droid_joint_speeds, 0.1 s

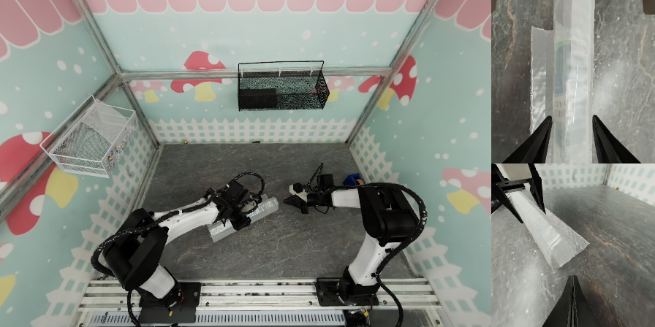R joints 2 110 48 -2 -62 -60, 339 -141 40, 16 89 -42, 98 -19 -2, 0. L joints -41 95 55 -27 9 21, 261 50 49, 20 -37 -91, -89 -46 -1, 55. Camera -58 45 796, 63 0 -77, -1 -100 0

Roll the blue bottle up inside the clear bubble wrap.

[0.00, 0.00, 0.00, 0.00, 0.00, 0.00, 1.00, 0.34, 0.36, 0.32, -0.38, 0.67, 0.17, 0.55]
